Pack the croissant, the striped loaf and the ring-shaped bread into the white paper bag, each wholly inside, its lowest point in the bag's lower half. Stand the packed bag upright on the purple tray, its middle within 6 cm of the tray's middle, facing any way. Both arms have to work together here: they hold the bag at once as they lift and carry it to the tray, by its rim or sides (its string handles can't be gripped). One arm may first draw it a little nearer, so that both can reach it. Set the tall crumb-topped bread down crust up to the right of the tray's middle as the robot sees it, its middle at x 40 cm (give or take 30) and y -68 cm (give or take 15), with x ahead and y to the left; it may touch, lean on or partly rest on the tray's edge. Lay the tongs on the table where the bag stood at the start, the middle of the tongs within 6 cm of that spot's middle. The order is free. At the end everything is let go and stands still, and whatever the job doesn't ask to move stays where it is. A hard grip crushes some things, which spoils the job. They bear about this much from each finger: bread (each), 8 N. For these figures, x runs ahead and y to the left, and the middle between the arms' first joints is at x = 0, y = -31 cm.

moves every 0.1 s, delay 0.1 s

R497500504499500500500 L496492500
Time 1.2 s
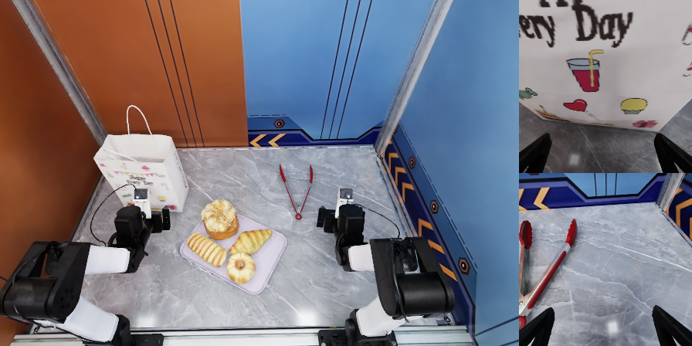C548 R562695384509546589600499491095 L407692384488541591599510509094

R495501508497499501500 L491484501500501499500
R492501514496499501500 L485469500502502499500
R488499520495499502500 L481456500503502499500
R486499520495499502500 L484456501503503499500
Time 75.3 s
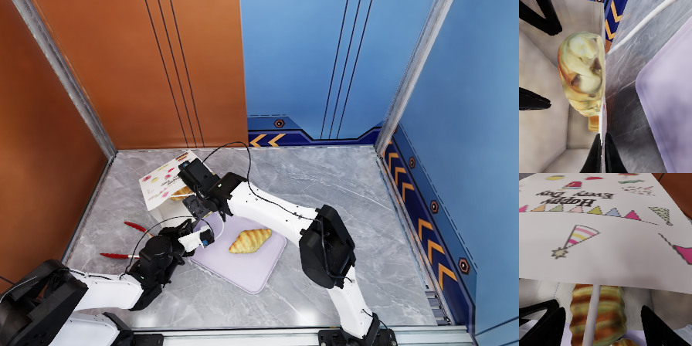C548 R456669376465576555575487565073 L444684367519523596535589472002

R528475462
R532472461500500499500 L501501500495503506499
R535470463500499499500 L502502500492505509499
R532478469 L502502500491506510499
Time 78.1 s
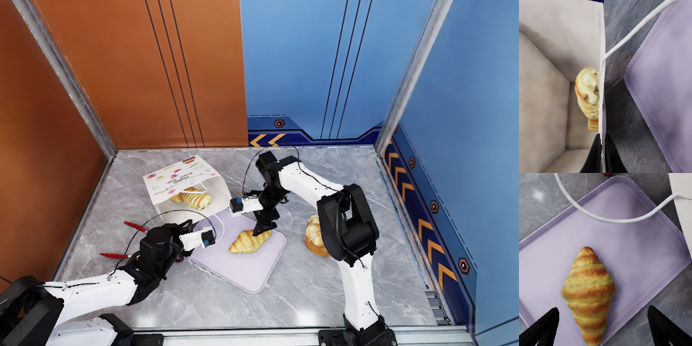C548 R489692368448583480460497591086 L444685366522535591522589460002

R503505482491490507500
R503504482491491507500
R503504483490491507500
R503504483490493506500
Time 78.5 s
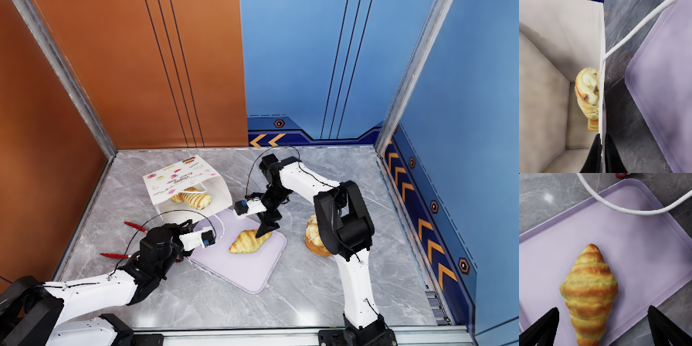C548 R490695368445579473451496587086 L444685366522535591522589460002

R502502483490495504500
R502498482491497502500
R501496482491498501500
R501496483491499501500
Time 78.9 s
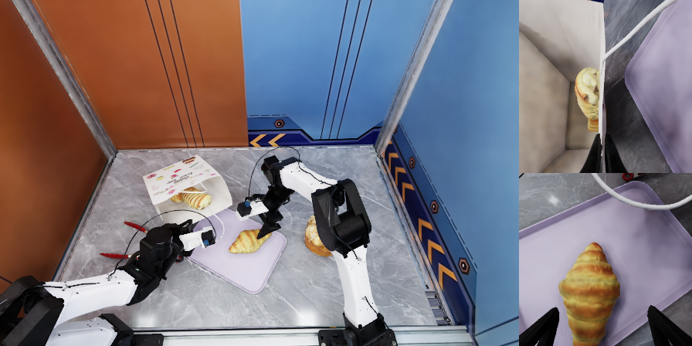C548 R491697368444577470447495585086 L444685366522536591522589460002

R501496484491500500500
R501496484491500500500
R501497485492500500500
R501498488493500500500
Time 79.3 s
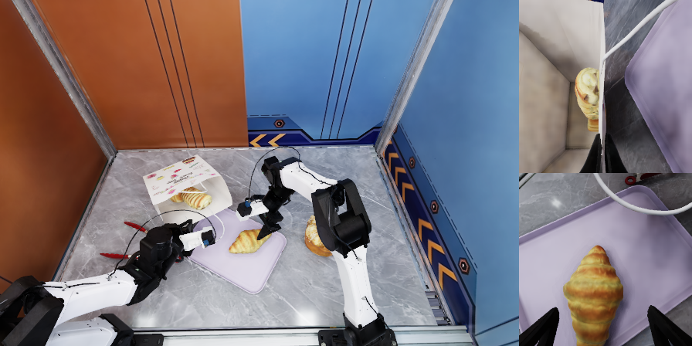C548 R491696366444576467447497585086 L444685366522536591522589460002

R501499492495500499500
R501500495
R500501498
hold
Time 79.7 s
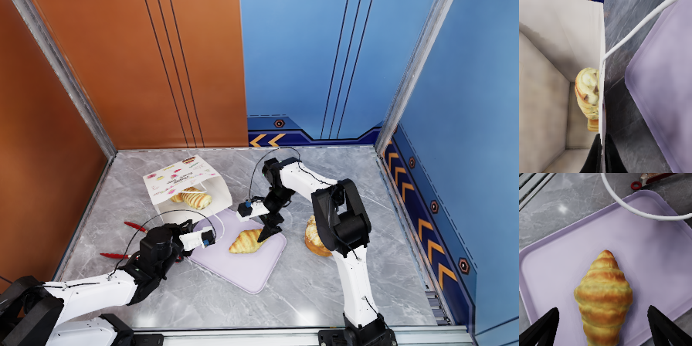C548 R491695363444574463447502585086 L444685366522536591522589460002

hold
hold
hold
hold
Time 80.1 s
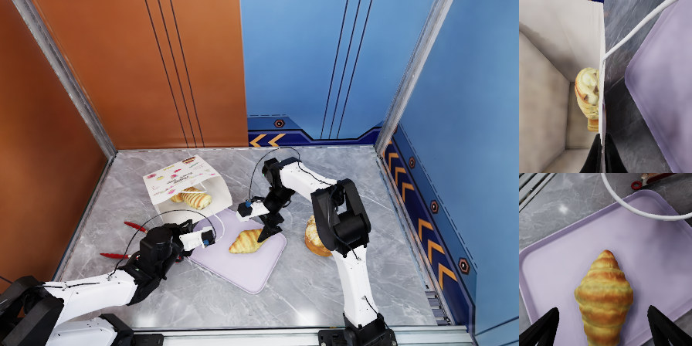C548 R491696363444574463447502585086 L444685366522536591523589460002

hold
R500505500501499500500
R499509499501497500500
R497516498501495500500
R496522497501494500500
R495524497502494500500
R494524497502495501500
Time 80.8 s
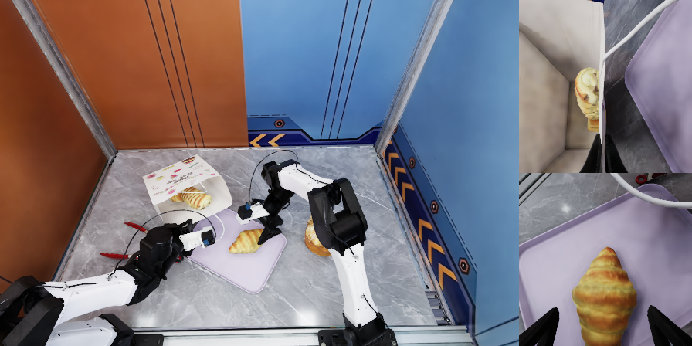C548 R490701363446574461444503583086 L444685366522536591523589460002

R495523496502496501500
R496524495502497500500
R497522494
R497519494
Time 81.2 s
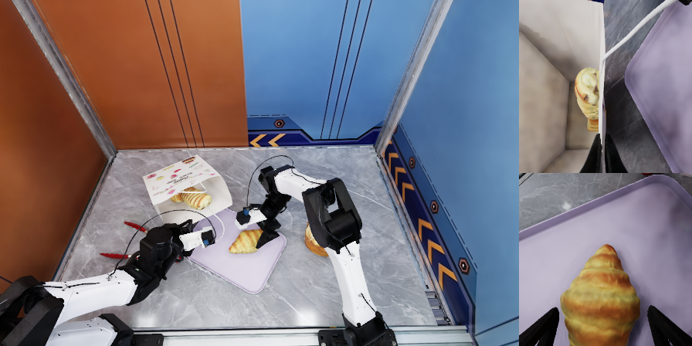C548 R489706363446574460442502582086 L444685366522536591523589460002

R499514495
R500511496
R501509496500500499486
R501508496499500499486
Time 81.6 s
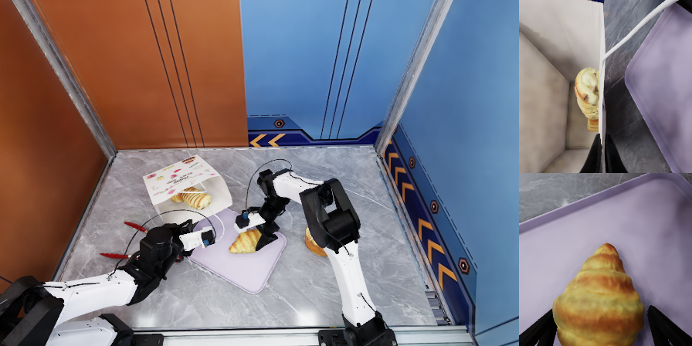C548 R488708362446574461442500581083 L444685366522536591523589460002

R501507495499499499492
R501507495
R501506496
R501506496
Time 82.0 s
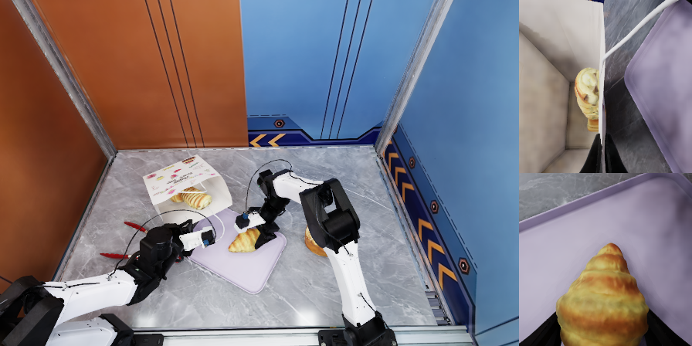C548 R488709362446574461442500581073 L444685366522536591523589460002

R502502496
R501498496
R501488497
R501478498
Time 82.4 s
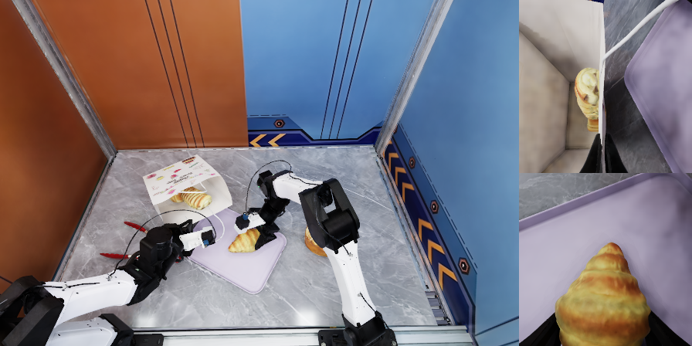C548 R488709362446574461441500581073 L444685366522536591523589460002

R498464500500503497500 L500499501501499499499
R494450503502507496500
R491440506505509496500 L499498501502498497499
R487432509507515495500 L498494502504496493499
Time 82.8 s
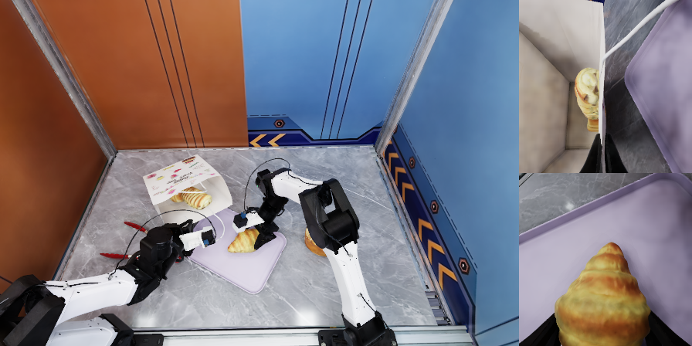C548 R488705361448575459443505582073 L444685366522535591523589460002

R484430512508520495500 L496491503506494489499
R483434512508525495500 L495489503508493488499
R482437513508528496500 L494488503508493488499
R487451514507522498500 L495489503506493490499
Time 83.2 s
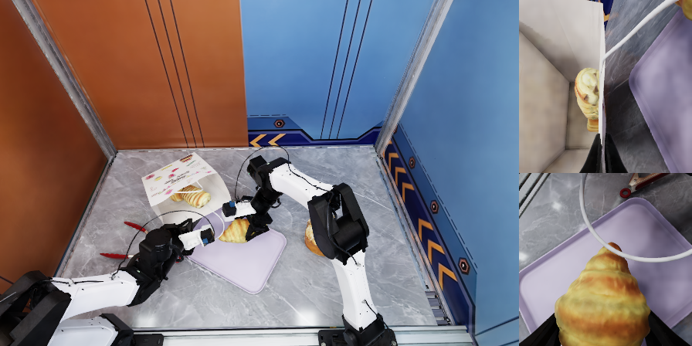C548 R482690361447580471457504590073 L444684367521530593530588464002

R487450515507523501500 L495490502505494491499
R486447516507525503500 L495491502504495493499
R488450515508521503500 L496493501504496495499
R485441512509521506500 L496494500503497496499
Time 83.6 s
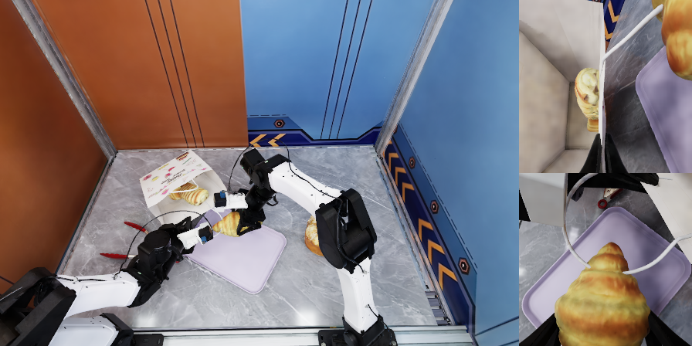C548 R479682362446582482477506597073 L443683368520526594536588468002

R485437512509523508500 L497494500503497496499
R488443513509520508500 L497495500502497497499
R486440512509522510500 L497496500502498498499
R486442511508522510500 L498497500
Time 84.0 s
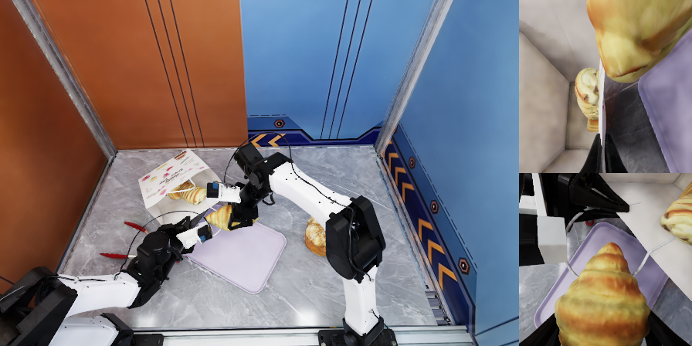C548 R475673362443582493494504600073 L443682368519524595539587470002

R487447511508520510500 L498498500
R487450509508522510500
R487454510508523510500
R488458510507521510500
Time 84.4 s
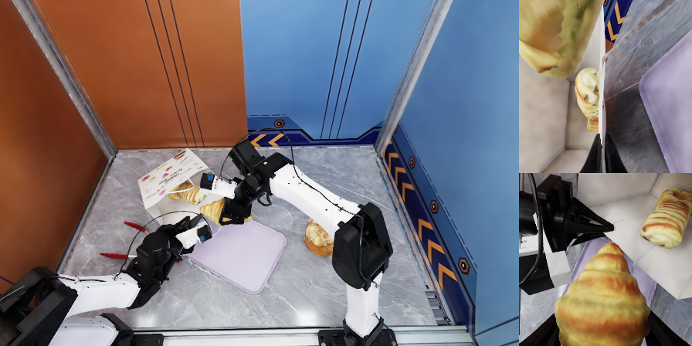C548 R471665362440580504512504599073 L443682367519523595540587471002

R489462509507520510500
R490465511507519510500
R491466510507518510500
R491464510507517511500
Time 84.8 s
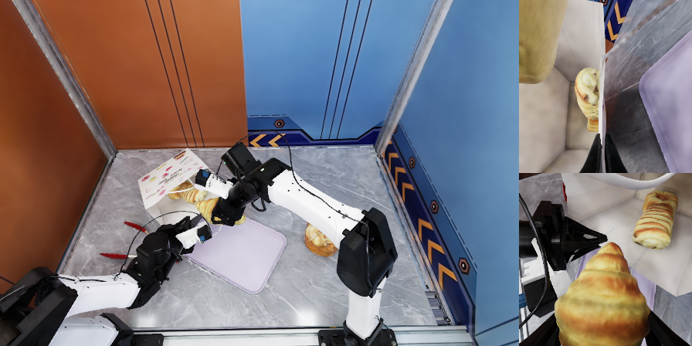C548 R468663361440579513527505596073 L443682367519523595540587471002

R493463510508513511500
R493462510509513511500
R492461509509513512500
R492462508509511512500
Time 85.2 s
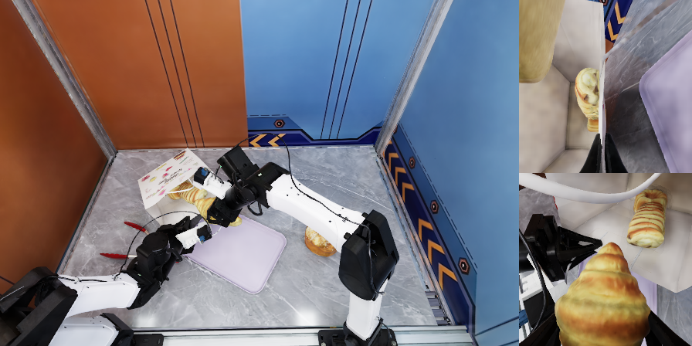C548 R467663361441578519538507592073 L443682367519523595540587471002

R493463508509509511500
R494463509509506510500
R495464508509504510500
R496465508509503509500
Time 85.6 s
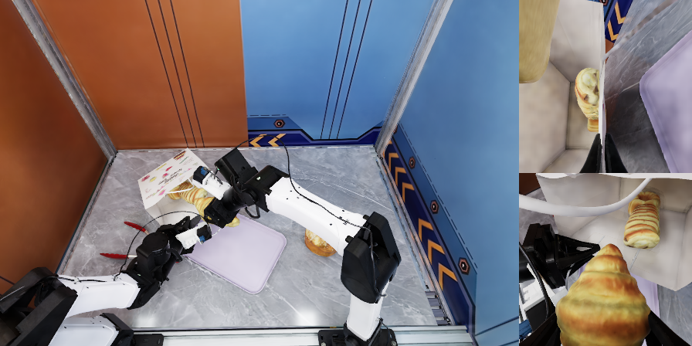C548 R466662361441577523544507590073 L443682367519523595540587471002

R497465508509503509500
R497468507509502508500
R498476506507501506500
R498488505504501503500
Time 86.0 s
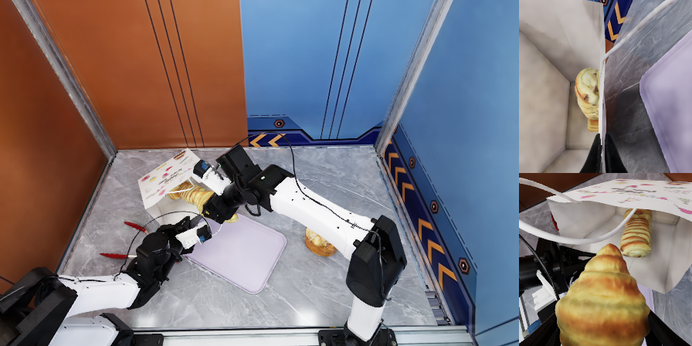C548 R465655362437572528545505589073 L443682367519523595540587471002

R498498503
R499502502
R499503501
R499502501
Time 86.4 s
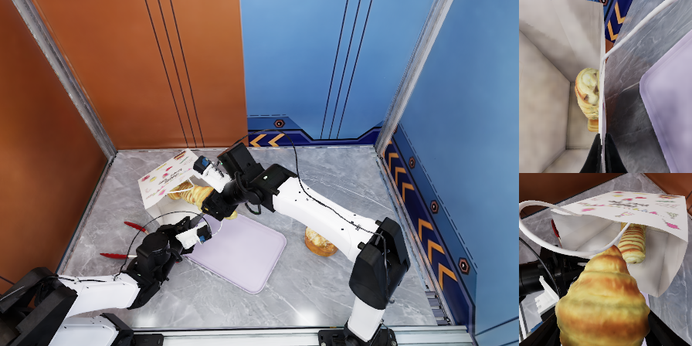C548 R465653363435570531546504589073 L443682367519523595540587471002

R499502501
R499502501
R499502501
R499503500
R499504500
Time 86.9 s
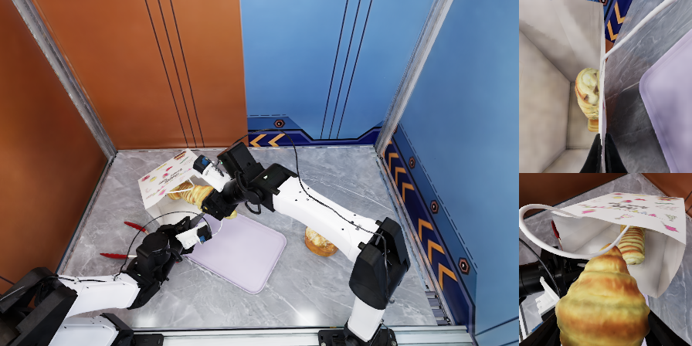C548 R465652363435569531546503589073 L443682367519523595540587471002

R500505500
R500504500
R500502499
hold
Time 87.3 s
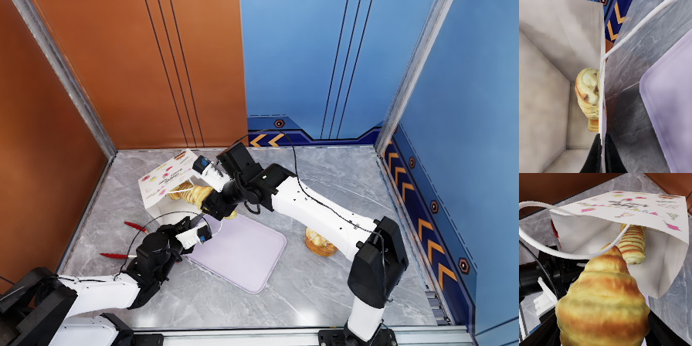C548 R465653363435570530546504589073 L443682367519523595540587471002

hold
R497503500
R493505501
R486509504500501500500
R480512506501502501500
R476513509502503502500
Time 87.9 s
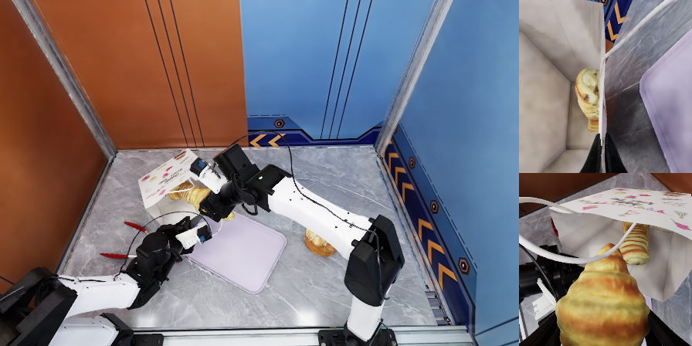C548 R462656363436571529545504589073 L443682367519523595540587471002

R473513512503503503500
R473511516503503503500
R473510518503503503500
R474509519503503503500
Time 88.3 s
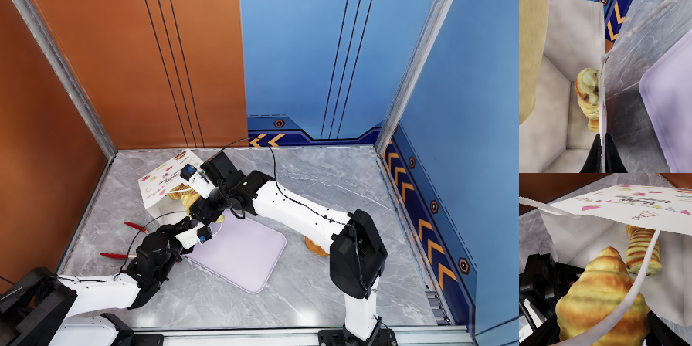C548 R455662365437571530546504589073 L443682367519523595540587471002

R475510519503502503500
R478510518502502502500
R479509517502501502500
R481508516502501502500
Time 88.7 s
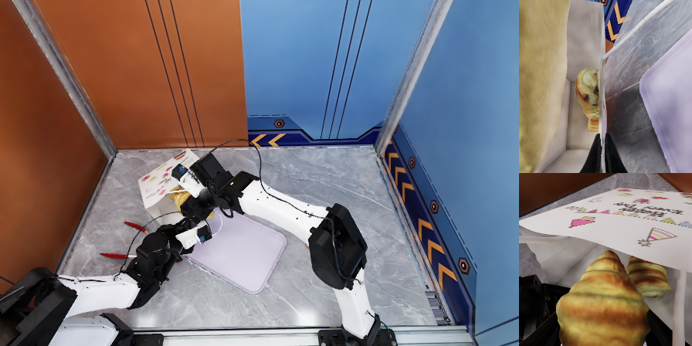C548 R447667369437571531547504588073 L443682367519523595540587471002

R482507514502501502500
R484506512502501502500
R486506511
R490504509
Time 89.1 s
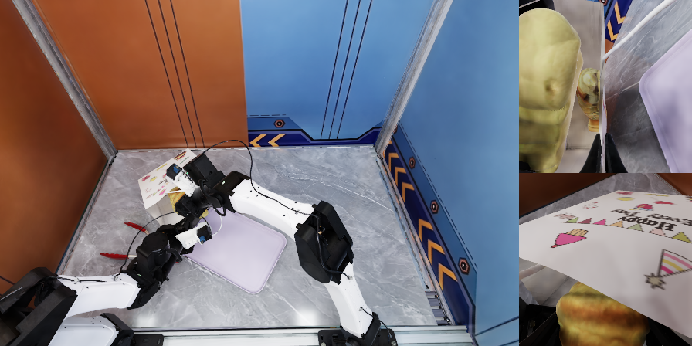C548 R442671373437571531547503588073 L443682367519523595540587471002

R492502508
R494499506502501502516
R495498505502501502516
R497498504501501502509
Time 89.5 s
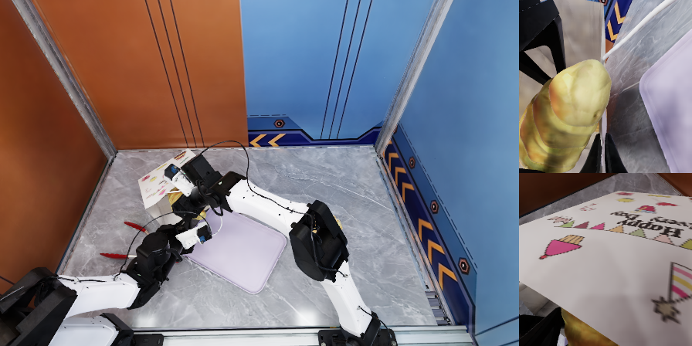C548 R440672374436570532547503588084 L443682367519523595540587471002

R498499503
R498500503
R498500503
R499500502
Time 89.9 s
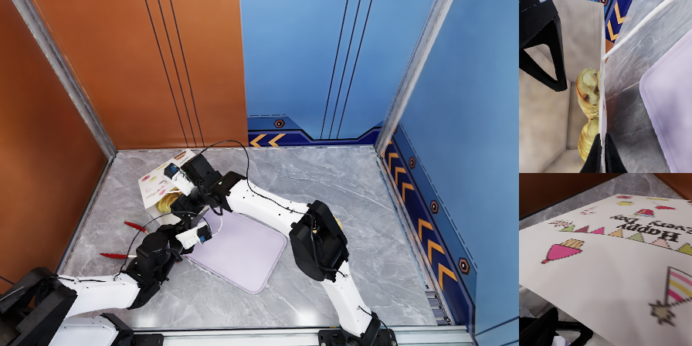C548 R440671375436569532548503588088 L443682367519523595540587471002

hold
R504498498
R508496495
R514492491
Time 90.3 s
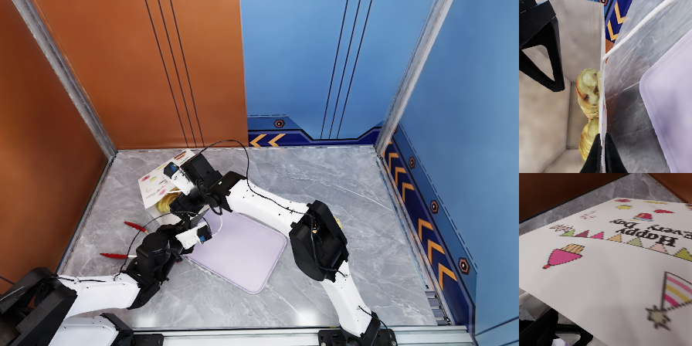C548 R440671375435569533548503588088 L443682367519523595540587471002

R520487486
R524480484
R524471485
R523468485
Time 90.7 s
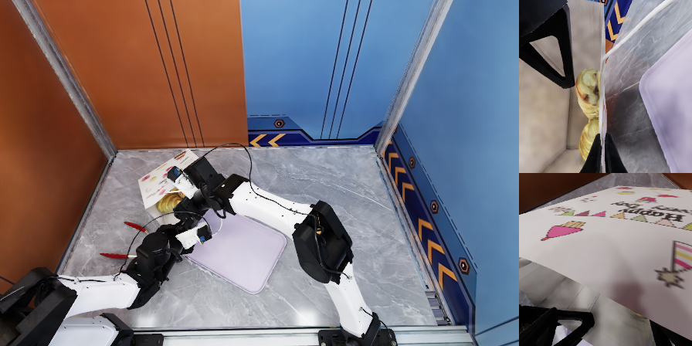C548 R443672372436570532548504588088 L443682367519523595540587471002

R523473484
R530475480
R536475476
R541471472
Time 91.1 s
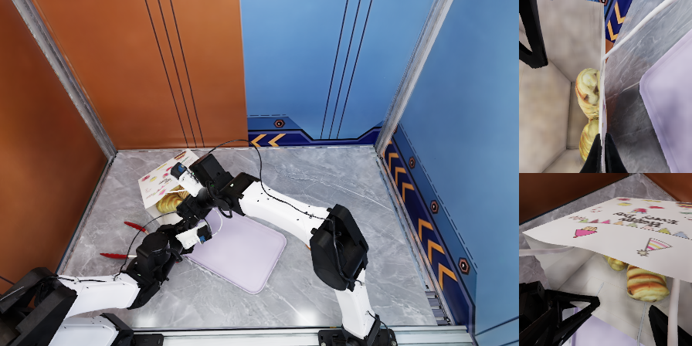C548 R448664368435568533548503588088 L443682367519523595540587471002

R533475479
R530476486501501499500
R528480492501502499500
R525480504502506498466 L500499501499500500499
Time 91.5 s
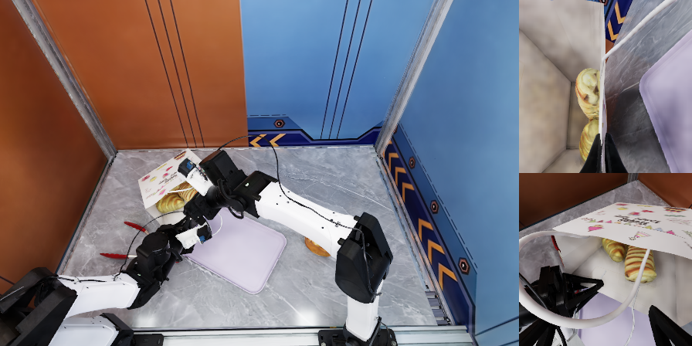C548 R455655364433566535548503588088 L443682367519523595540587471002

R522474516504509499466 L500499502
R517475516505508500482
R512471525507510502500 L500497503497501501499
R509477531507512503500 L499495505495501501499
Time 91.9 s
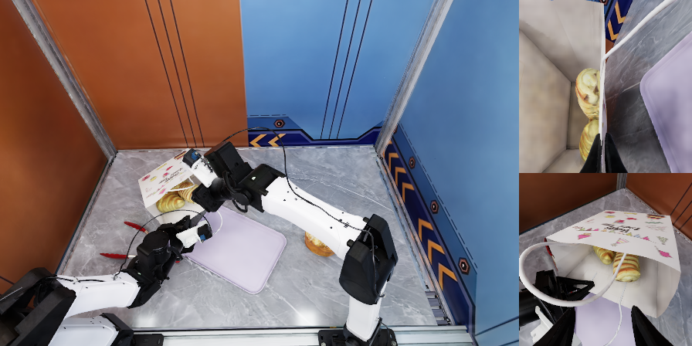C548 R458648368435564541553500585055 L443681368519524595540587470002

R507482530507512503500 L499495505495501501499
R505491537509514505500 L497491507492503501499
R503498542511515507500 L496488508488504502499
R503500536510513507500 L496489507490504502499
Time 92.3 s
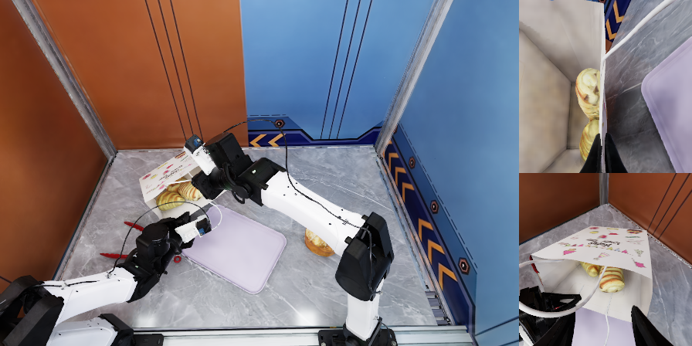C548 R458642376437557553562496578055 L442678370520529594541584465002

R505506536510514508500 L497490506487505502499
R506508535511514510500 L496496505484507502499
R506506528510511508500 L496499503486506503499
R509505528510512509500 L497493504487506502499
